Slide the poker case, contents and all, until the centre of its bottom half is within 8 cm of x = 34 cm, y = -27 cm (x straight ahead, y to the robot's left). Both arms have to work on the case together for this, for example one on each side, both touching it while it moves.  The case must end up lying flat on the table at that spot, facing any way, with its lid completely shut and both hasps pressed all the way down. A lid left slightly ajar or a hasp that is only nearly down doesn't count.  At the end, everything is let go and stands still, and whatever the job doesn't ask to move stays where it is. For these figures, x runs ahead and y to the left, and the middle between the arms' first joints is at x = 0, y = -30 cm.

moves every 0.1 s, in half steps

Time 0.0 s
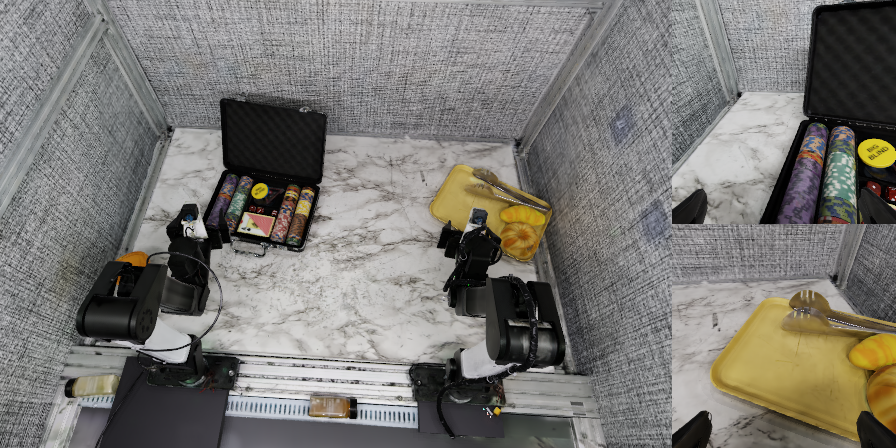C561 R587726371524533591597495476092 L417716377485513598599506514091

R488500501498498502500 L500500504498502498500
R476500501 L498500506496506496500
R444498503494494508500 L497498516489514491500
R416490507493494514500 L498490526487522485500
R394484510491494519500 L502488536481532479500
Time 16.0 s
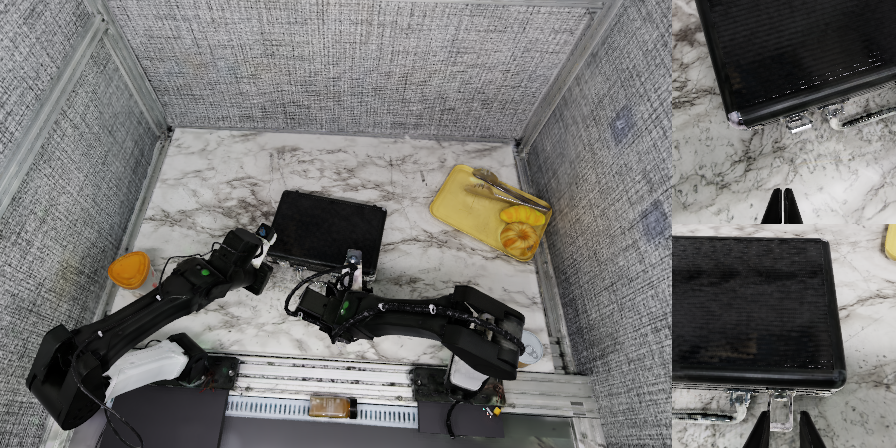C561 R512726337513562577599499484016 L460725342525584548589500454000

R501496484448478501488 L551478545516468491500
R497498482456480503488 L537472544516472491500
R491494482466482504495 L528474538514476491500
R489494483476486505500 L516476531512482493500
R489492485484490505500 L509480525510486493500
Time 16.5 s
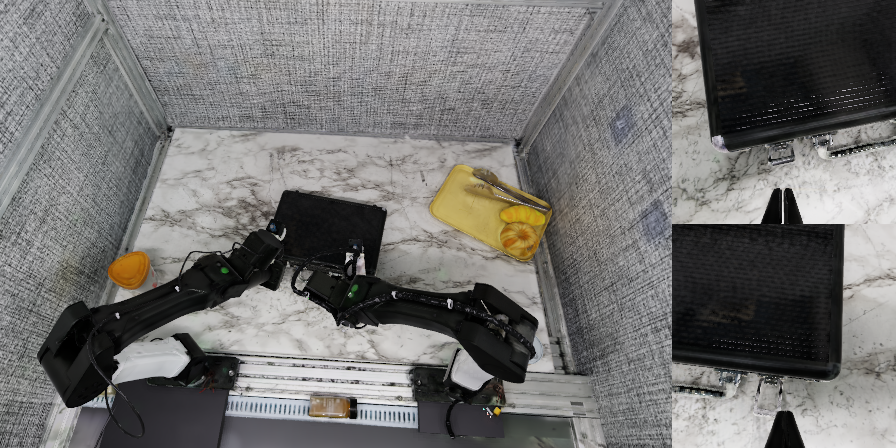C561 R514727336509576564599495491000 L465725345522582554593500463000

R489490489490492507500 L505480524510490495500
R490486493492494508500 L507480522508492496500
R488484495494496508500 L507482520508494498500
R490486499496496506500 L507482518508496498500
R492492498 L505486516506496498500
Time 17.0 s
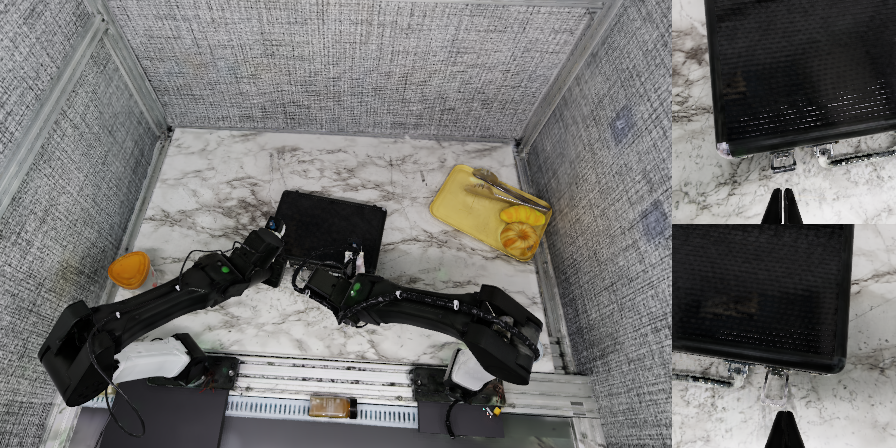C561 R512725335506578562600497494000 L466723347521580556594499466000

R498500498 L505492510
R502500500 L502496506
hold
hold
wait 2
R498516506496502500500 L503508522494500502500
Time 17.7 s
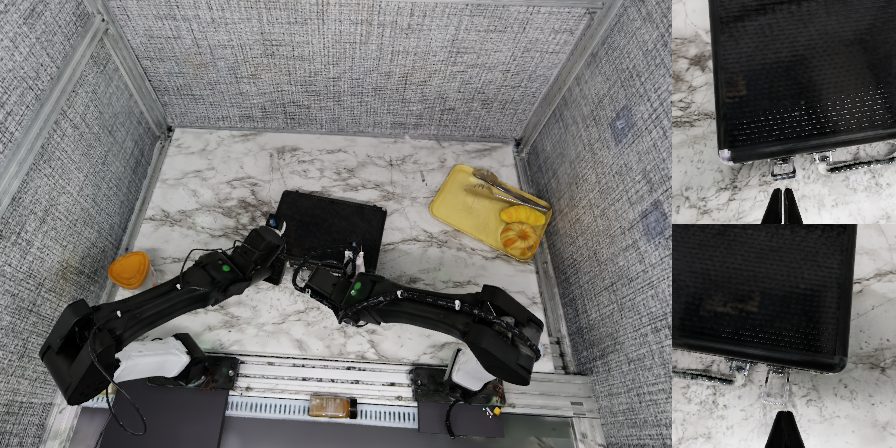C561 R512725335505579561600497495000 L466722348521579558594499467000

R495530514490500501500 L507516544490500503500
R493544512490500501500 L509532544490502503500
R486556507492498500500 L508544530492504500500
R486560497494498500500 L506542500496508498500
R491562490 L503540482498508498500
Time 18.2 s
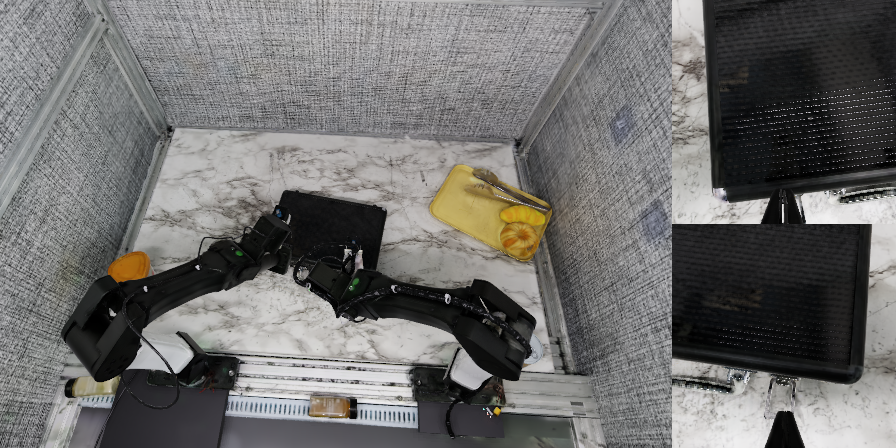C561 R511730337505581558600499494000 L468727355518581555595500469000

R495572488 L494540462496506498500
R497580490 L491538448496506500500
R498580494 L491534448
R496572494 L491536450
R494556500 L488550467
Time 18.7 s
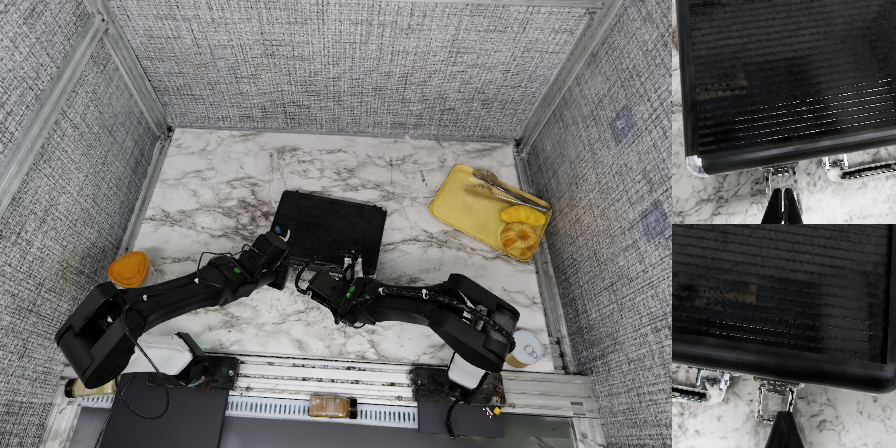C561 R512741336506582557600497494000 L467734347520582554594500466000

R496546504 L489562477
R501538516 L491560488
R507534522500500500500 L496558494
R514528529502502498500 L498544500
R516524533504502496500 L500534506
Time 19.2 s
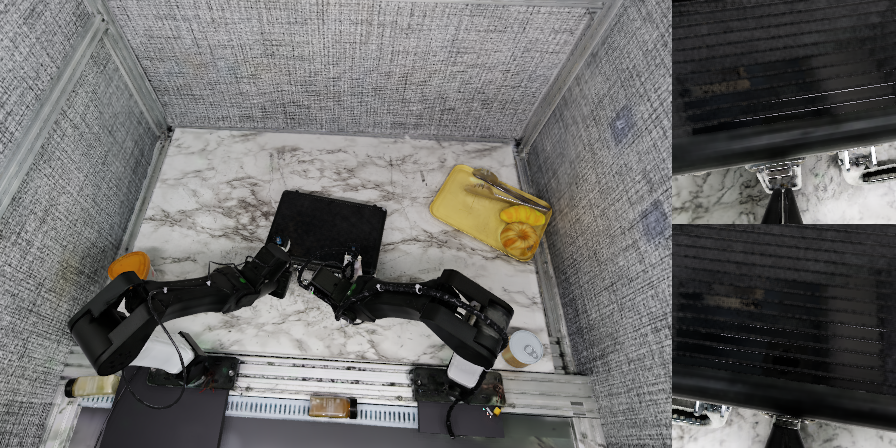C561 R511744339503581558600500494000 L466743346519583553594500467000

R513524523504502494500 L501524516504500498500
R513524523506504496500 L501518524504500498500
R508516496506506496500 L502510530504498498500
R500508466506506496500 L504502532506500498500
R502508464506506496500 L508494528506502496500
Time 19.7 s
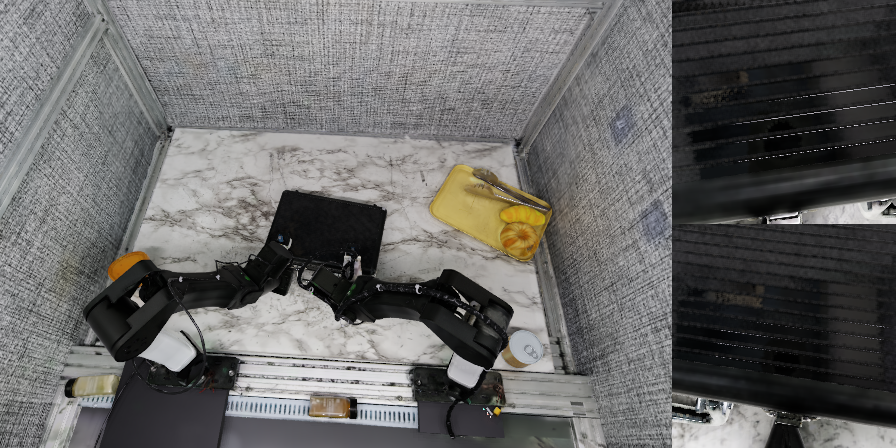C561 R510744338503581558600500495000 L466747350518582554595500468000

R505498456512504493517 L512486527508502494500
R511486455516504493517 L512482527510500493500
R515476455522504493532 L504478498510500493500
R516466459524504495520 L496476468510500493500
R520476473520506495511 L494478466510500493500
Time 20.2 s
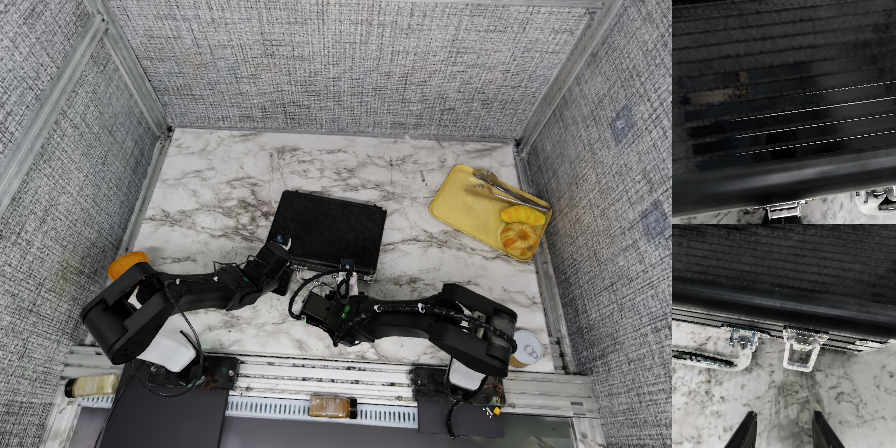C561 R508739329502576565600500497035 L467745349520580556595499468000

R525476475522506493520 L485478457512500493517
R524474471523506491519 L473486453510498497517
R523480475520504491510 L469484450512498499531
R521488487516506493500 L471480456512498499519
R522496499510506495500 L470488464508498502510
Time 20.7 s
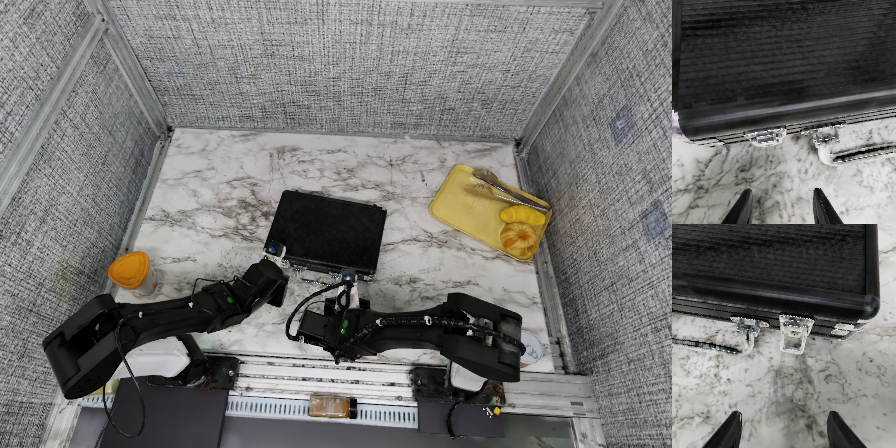C561 R509735325503571571600499496054 L467738342526572564594496466035

R518498501508506496500 L468504472502496506500
R514500499506504496500 L468512474500496508520
R514500499506502496500 L471514476500498508519
R510502499506500496500 L470512474500498508510
R508504498 L473508476500498506500
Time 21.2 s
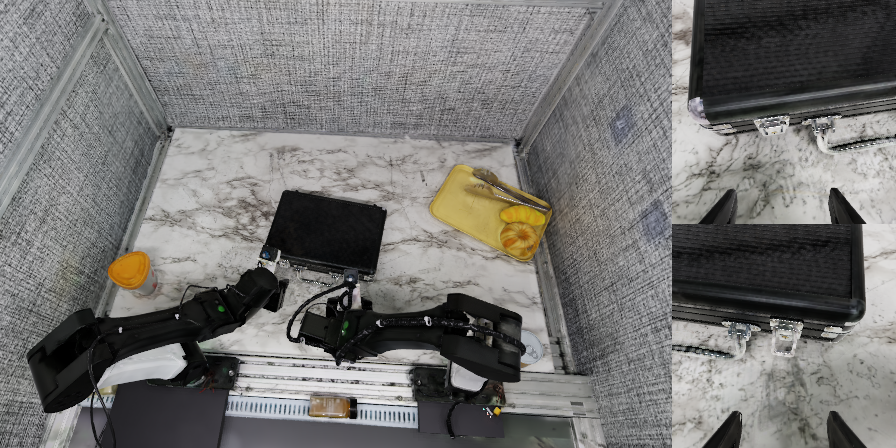C561 R511735325506569573600498494054 L465734339527568568594496466054

R504502500 L475508475500498506500
L473512476500498508500
L473516478498500508500
L475520483498498508500
L477524487496498508500
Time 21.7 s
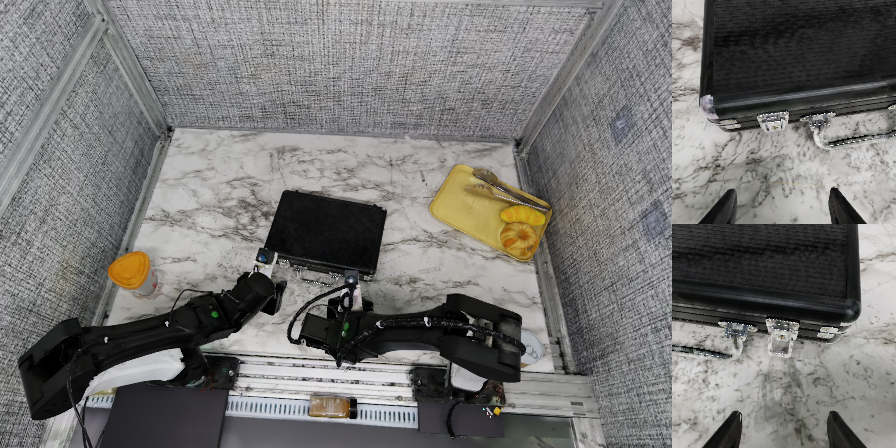C561 R511735325506568573600497494054 L464732337528566570594496467054

L479524487496500508500
L479524487494500508500
L481524487494500508500
L485518491496500508500
L492510494
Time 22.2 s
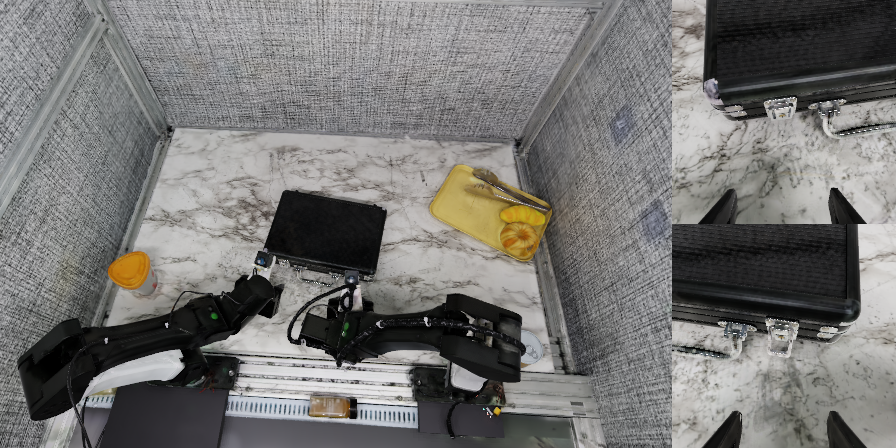C561 R511735325506568573600497494054 L462734336525568569594498467054

L496506498
hold
hold
hold
hold
R498510508492500500483
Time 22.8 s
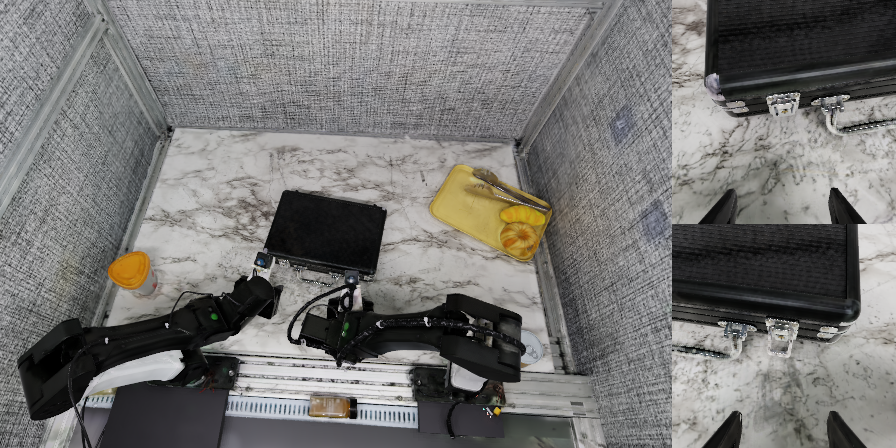C561 R511735325506568573600497494051 L461735336524568569594499467054

R497520516484500501483
R493530522476500501472
R492536527470500502480
R485540525468498504471
R477540523468496504481
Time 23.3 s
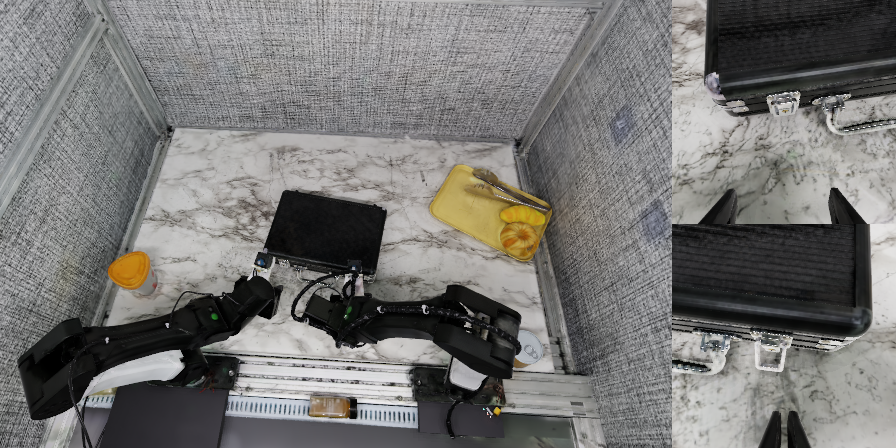C561 R513739330508575565600496492006 L461735336524569569594500467054

R477540523476494505494
R479540523484494505500
R485536525490494505500
R490532527492496504500
R496526532496498502500
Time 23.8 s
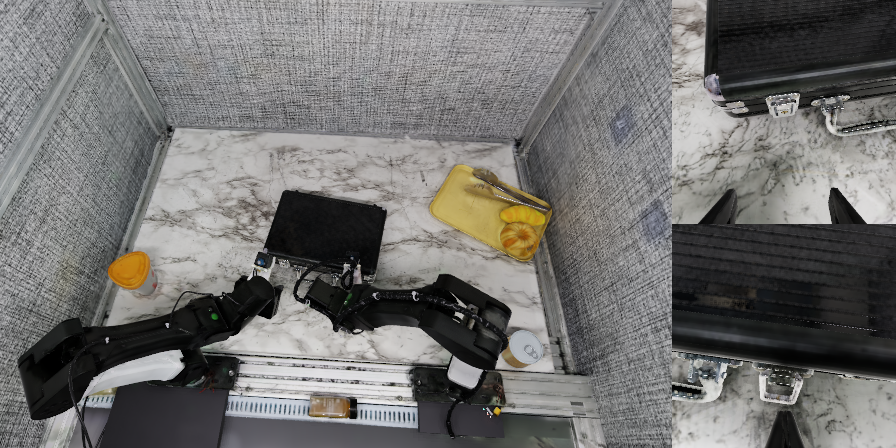C561 R512744335506580559600497493000 L461735336525568569594499467054

R500522536498498502500
R504514542502502500500
R507508550508504502500
R504504542508504502500
R502502530506502500500
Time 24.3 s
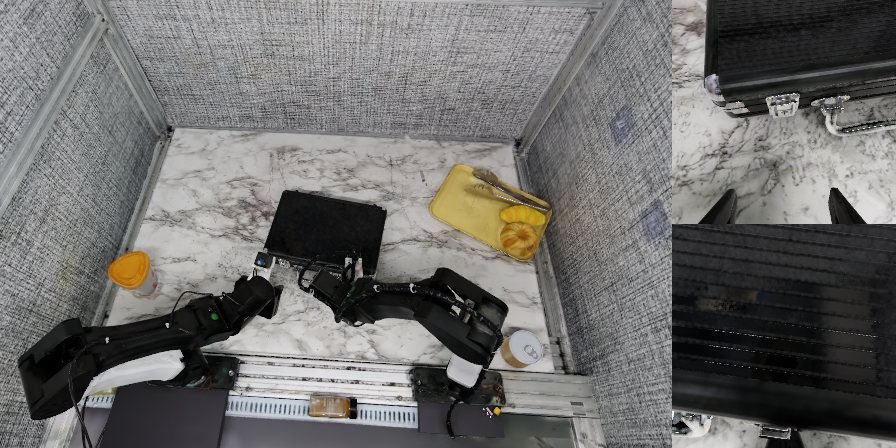C561 R513746339506581559600497494000 L462735336525568569594499467054

R494498500506504502500
R486494473508506502500
R486494469508506502500
R489484457510504499516
R497476456512504499516
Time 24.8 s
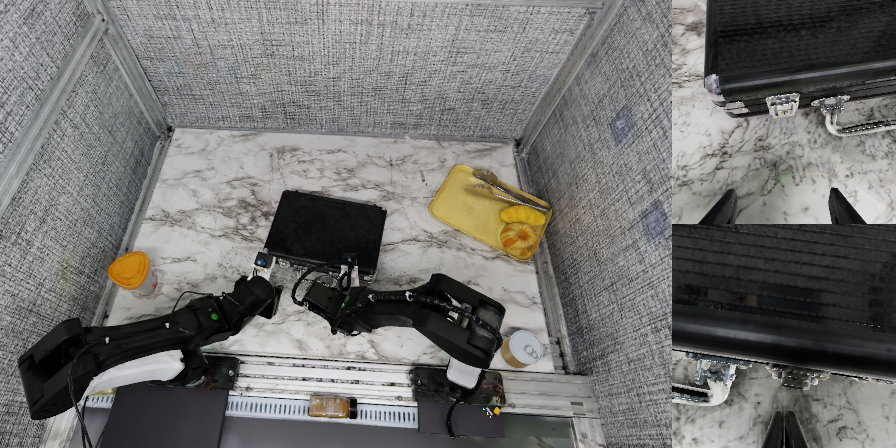C561 R510745334506578562600497494009 L462735336525568569594499467054

R503462456516504499532
R506454458520504499520
R510450461522504499530
R514452463522504497520
R517466477516504497511
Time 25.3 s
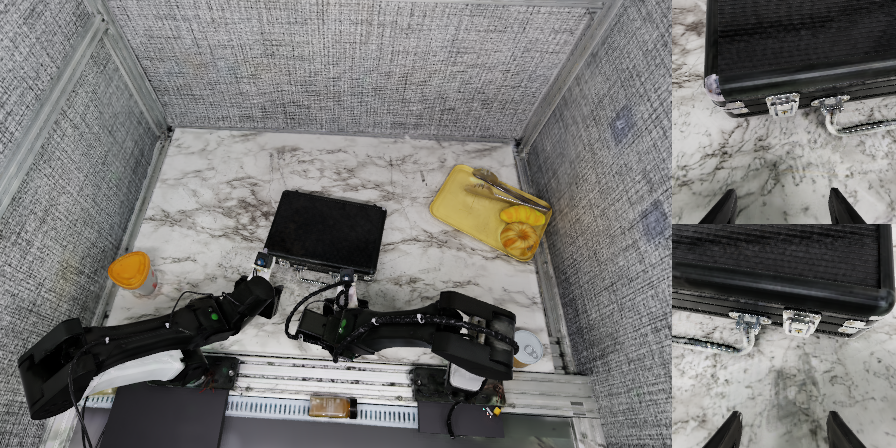C561 R508737325503571570600499497054 L462735336525568569594499467054

R516480493512506497500
R516490503506506498500
R512494501504506498500
R508496502
R508496502
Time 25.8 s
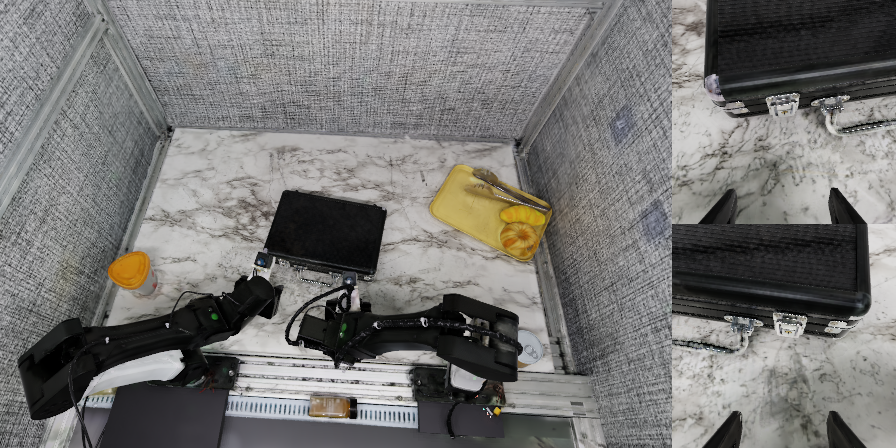C561 R510736325506569572600498495054 L462735336525568569594499467054

R504496502
hold
hold
hold
hold
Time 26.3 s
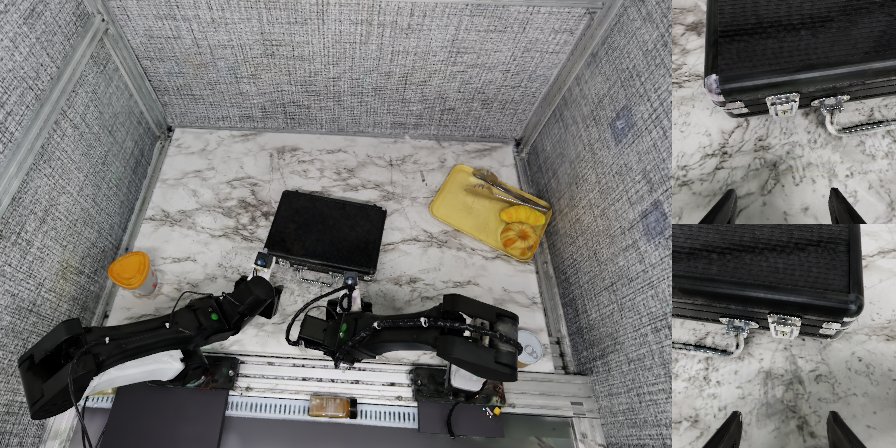C561 R511736325507568573600497494054 L462735336525568569594499467054

hold
hold
hold
hold
hold
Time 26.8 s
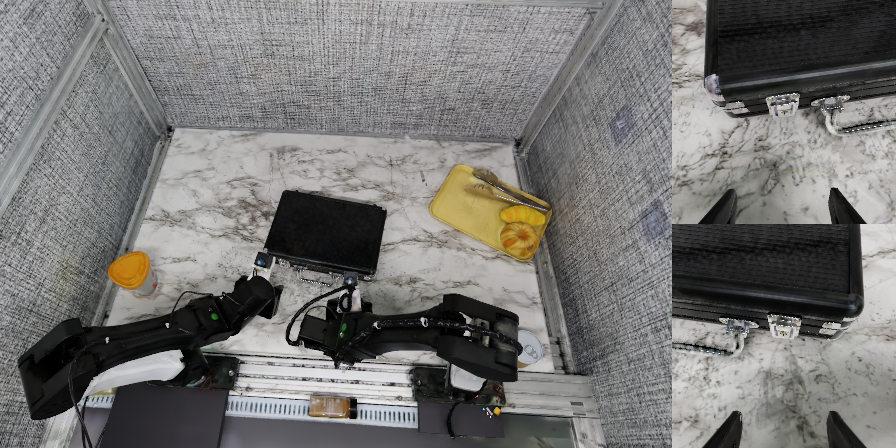C561 R511736325507568573600497494054 L462735336525568569594499467054

hold
hold
hold
hold
hold
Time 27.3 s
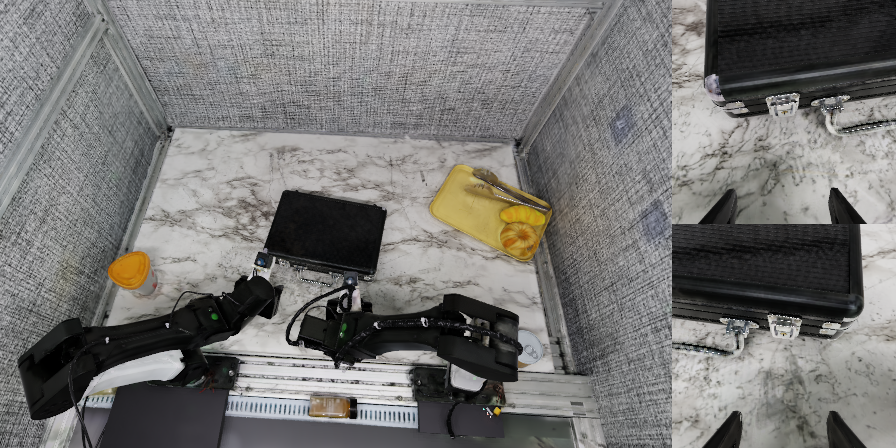C561 R511735325507568573600497494054 L462735336525568569594499467054

done
